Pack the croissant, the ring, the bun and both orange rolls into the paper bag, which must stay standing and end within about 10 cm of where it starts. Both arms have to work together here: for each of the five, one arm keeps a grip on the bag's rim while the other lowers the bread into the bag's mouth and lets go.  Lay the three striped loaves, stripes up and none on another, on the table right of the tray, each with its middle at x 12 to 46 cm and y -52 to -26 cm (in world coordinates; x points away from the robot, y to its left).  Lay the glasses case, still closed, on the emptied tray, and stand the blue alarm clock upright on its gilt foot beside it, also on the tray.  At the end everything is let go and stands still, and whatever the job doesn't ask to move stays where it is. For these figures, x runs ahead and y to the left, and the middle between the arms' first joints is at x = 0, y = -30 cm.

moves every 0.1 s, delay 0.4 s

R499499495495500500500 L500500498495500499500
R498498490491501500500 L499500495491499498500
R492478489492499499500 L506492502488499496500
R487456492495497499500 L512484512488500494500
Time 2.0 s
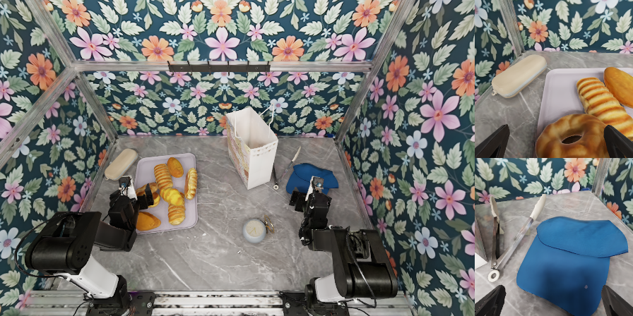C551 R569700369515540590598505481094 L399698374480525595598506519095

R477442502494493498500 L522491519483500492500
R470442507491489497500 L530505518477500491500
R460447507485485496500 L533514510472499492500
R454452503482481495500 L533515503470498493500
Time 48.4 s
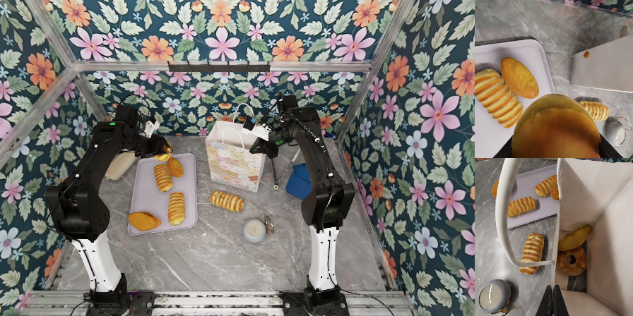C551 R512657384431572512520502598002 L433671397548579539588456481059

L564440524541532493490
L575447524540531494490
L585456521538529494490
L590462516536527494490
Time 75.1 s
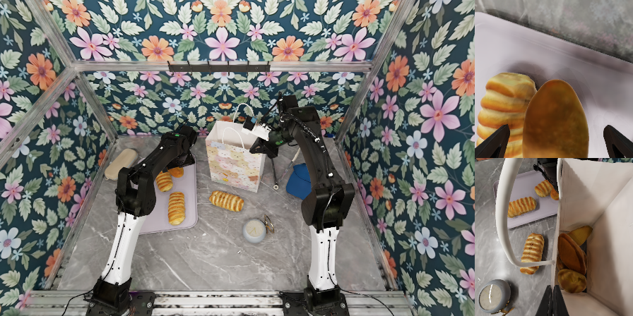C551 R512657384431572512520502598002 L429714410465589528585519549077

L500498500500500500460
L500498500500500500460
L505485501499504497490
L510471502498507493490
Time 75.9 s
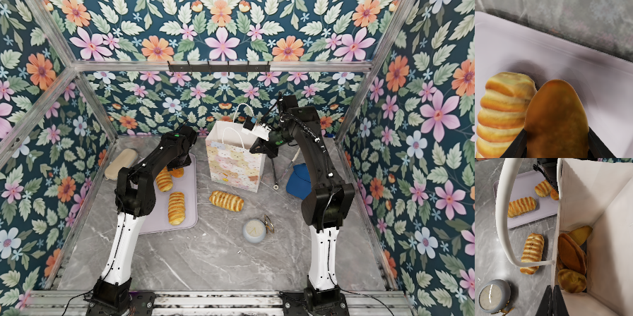C551 R512657384431572512520502598002 L429713409466590528586518548051

L532453512513534474490
L540466514514537475490
L542466513516538477490
L540457513520538478490
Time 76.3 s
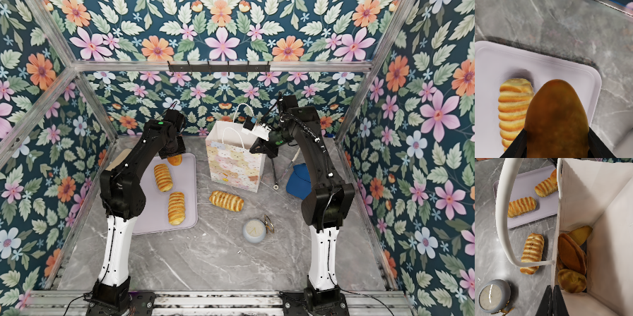C551 R512657384431572512520502598002 L431687412494591541595493531051

L537443510525537479490
L534433507529537479490
L531429501531537481490
L529428497533537482490
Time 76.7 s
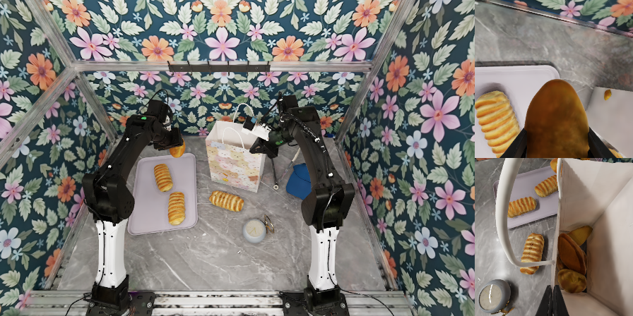C551 R512657384431572512520502598002 L439680413523586546596472503051

L526429493535536484490
L524430489536535486490
L529432491538534488490
L535435493539533489490
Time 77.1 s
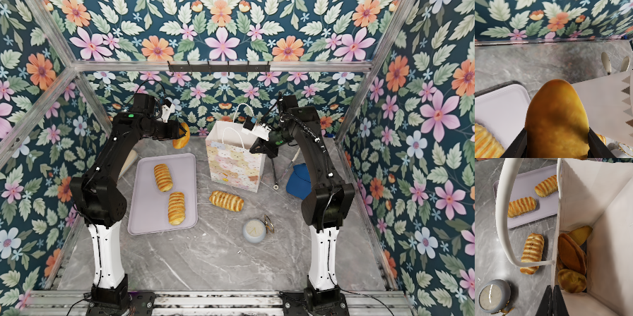C551 R512657384431572512520502598002 L446662413556566550583457463051

L554445498539533490490
L570454502539532491490
L586466502537532492490
L595482504533531493490
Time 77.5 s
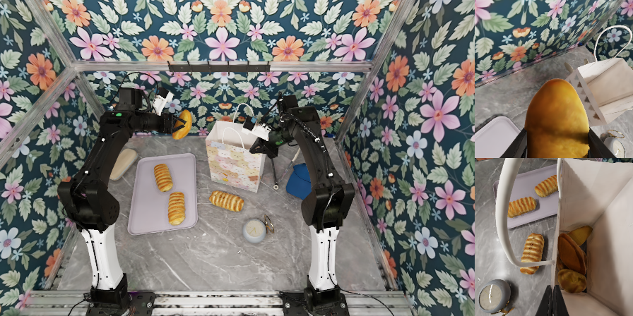C551 R512657384431572512520502598002 L452645411577544547563463432051

L579510505524525496490
L561528506517519499490
L536538505510512503490
L517540507507507504490
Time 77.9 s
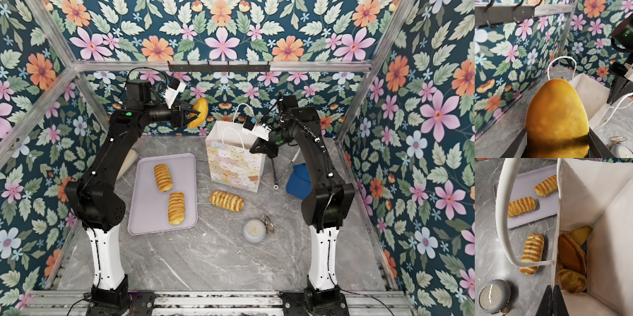C551 R512657384431572512520502598002 L474631408591523534537485408051

L508538507505505505490
L506540506502504505490
L506532505501504504490
L505529506500503502490
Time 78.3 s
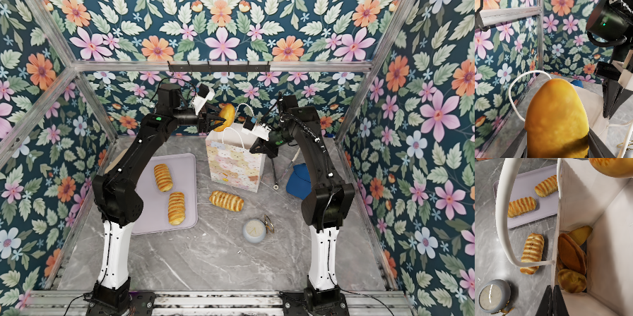C551 R512657384431572512520502598002 L489639407595521523524495403051

L505525507
L505523507
L505520507
L505519507
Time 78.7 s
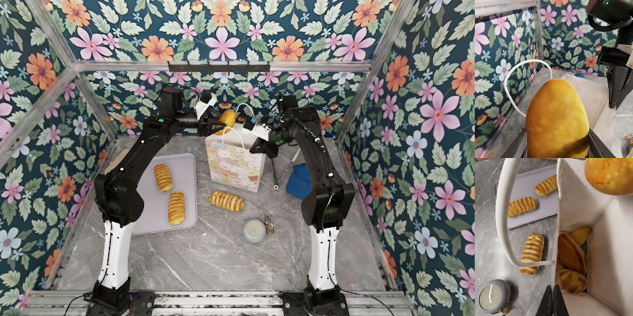C551 R512657384431572512520502598002 L489643407595524522523498403051

L505517507
L504512504
L503503501
L501494498
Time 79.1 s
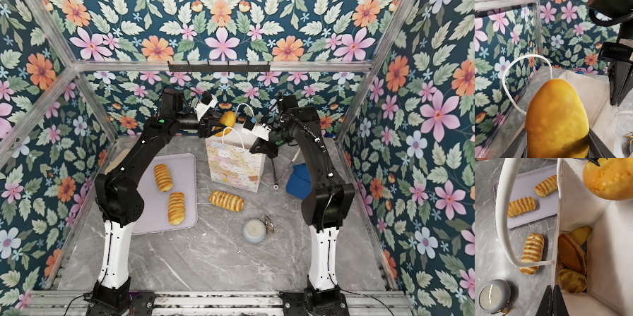C551 R512657384431572512520502598002 L490646408594525521523498403051

L501492497
L501494497
L500495497
L500496498
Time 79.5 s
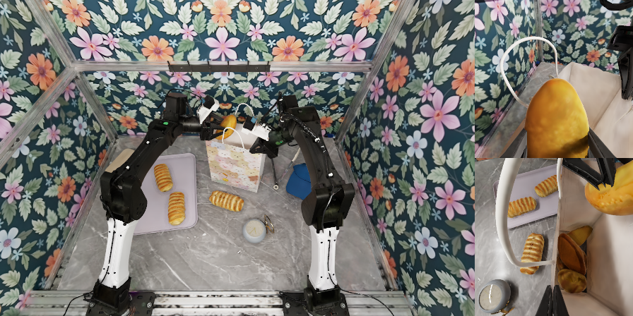C551 R512657384431572512520502598002 L490651410594526521522497403051

L500496498
L500496498
L500497498
L500497499
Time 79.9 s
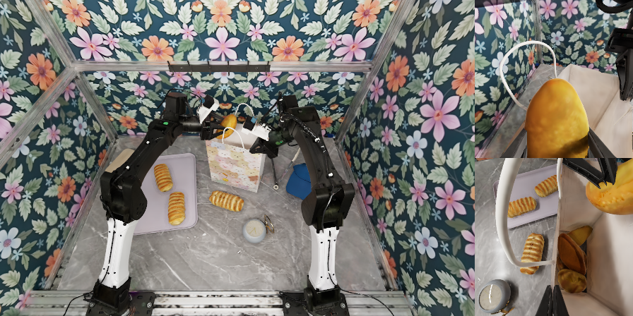C551 R512657384431572512520502598002 L490651409595525520521497402051

L500497499
L500497499
L500497499
L500497499
L500497499
L500497499
L500497499
L500497499500500500531
L499497499500500500531
L499497499500500500527
L499497499
L499497499
L499497500
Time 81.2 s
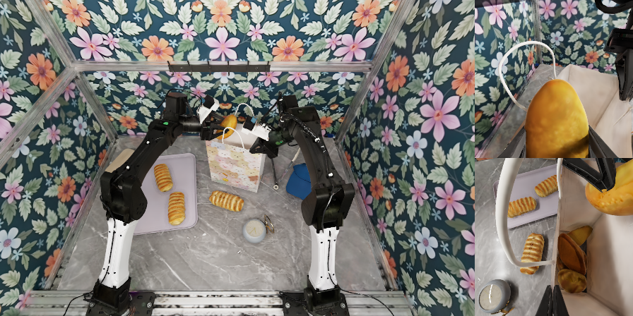C551 R512657384431572512520502598002 L491651409595525520521497402067

L500496500
L486493495499500501500
L473490490496500502500
L450489486490494503500
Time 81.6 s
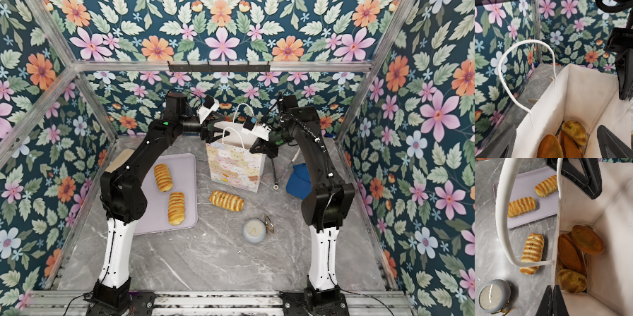C551 R512657384431572512520502598002 L490651409595525520521497402081

L428490486485488505500
L422504490478481507500
L428521494472477508500
L447546501465475510500
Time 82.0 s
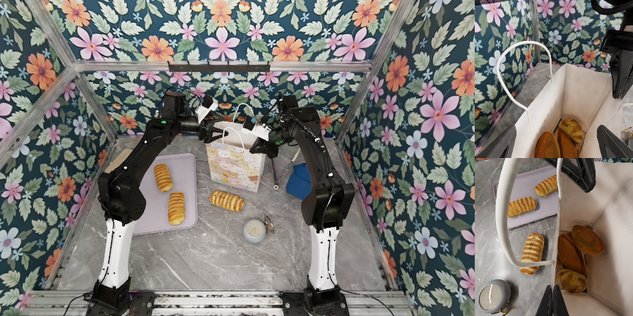C551 R512657384431572512520502598002 L486648407594527519521494403081

L460564508461474511500
R500499500500500500534 L466572510459472511505
R500499500500500500534 L464572511461470512505
R500498500500500500522 L460576511461469513500
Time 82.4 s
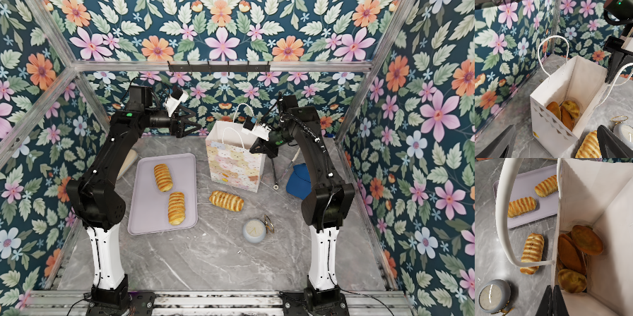C551 R512657384431572512520502598002 L461642405587536534542482411081

R501498500 L455578509461468514500
R505484498505498505500 L451578505461467515500
R509472497509496510500 L449576499462466515500
R531468493513497509500 L448572492463466516505
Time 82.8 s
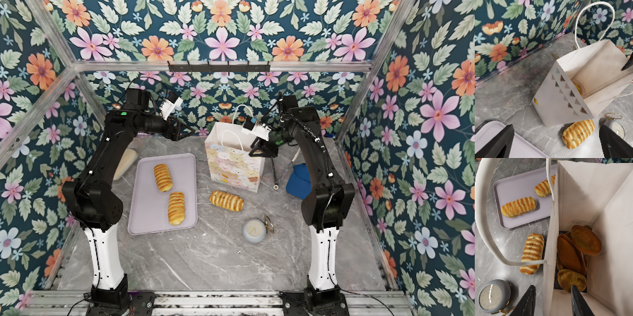C551 R512657384431572512520502598034 L454654406573556538564463432085

R551467488516499507500 L447569487464466517505
R550480470514498496519 L445566483465466519505
R537495456512494486519 L444564479465466520500
R508512447508489476533 L445562476466466521500
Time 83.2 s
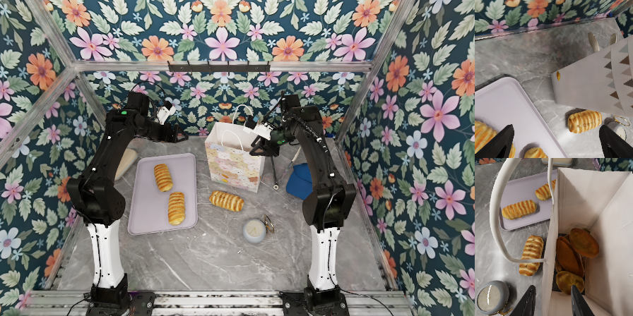C551 R515654384428567514518499598034 L442667406553576537584458466087

R491525444505486468524 L446561475467466521500
R486539447501485463525 L458566479469470520500
R489549452499487461514 L469571483472474519500
R497558458498489459512 L480568487475480516500
